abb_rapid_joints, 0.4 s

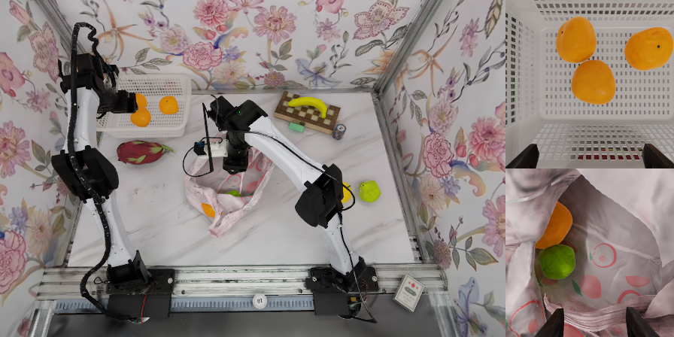R joints 43 127 131 -85 -8 -44, 313 25 176, 1 20 -98, 100 -3 1, 49. L joints 12 135 138 -67 5 11, 542 407 168, 44 1 -90, 1 -100 -1, 86. Camera -89 -37 931, 46 0 -89, -1 -100 -1
T_ROB_R: MoveAbsJ [43.2,126.9,130.7,-84.9,-8.3,-44.5], vmax, fine, tool0;
T_ROB_R: g_MoveTo 49.4;
T_ROB_L: MoveAbsJ [12.0,135.4,137.8,-66.8,4.9,10.5], vmax, fine, tool0;
T_ROB_L: g_MoveTo 85.7;

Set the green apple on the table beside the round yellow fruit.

T_ROB_R: MoveAbsJ [42.8,125.8,115.7,-73.2,-9.3,-45.7], vmax, fine, tool0;
T_ROB_R: g_MoveTo 53.0;
T_ROB_L: MoveAbsJ [12.3,133.0,139.2,-69.1,4.9,10.9], vmax, fine, tool0;
T_ROB_L: g_MoveTo 86.2;
